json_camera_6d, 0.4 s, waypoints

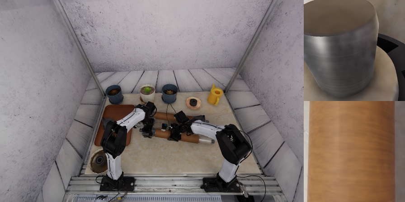R 123 240 931, -52 48 71, 14 -77 62, 60. L -3 216 927, 26 68 69, 19 -73 65, 81. Camera 924, -5 -65 -76
{"right": {"position": [0.123, 0.240, 0.931], "rotation": [-0.844, -0.424, -0.328, 0.143, -0.768, 0.624], "gripper": 0.060}, "left": {"position": [-0.003, 0.216, 0.927], "rotation": [-0.947, 0.040, 0.318, 0.189, -0.732, 0.654], "gripper": 0.081}}

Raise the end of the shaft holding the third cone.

{"right": {"position": [0.124, 0.242, 0.931], "rotation": [-0.846, -0.427, -0.321, 0.148, -0.764, 0.628], "gripper": 0.019}, "left": {"position": [0.003, 0.217, 0.928], "rotation": [-0.944, 0.059, 0.323, 0.179, -0.733, 0.656], "gripper": 0.063}}
